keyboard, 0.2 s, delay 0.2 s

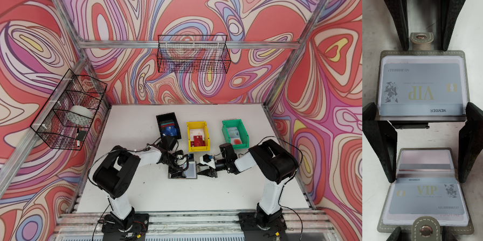R 96 864 375, -92 40 -3, -2 3 100, 43. L 15 856 380, 61 79 0, 0 0 -100, 90. Camera 878, 0 77 64, 100 0 0

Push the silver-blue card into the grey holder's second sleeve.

-
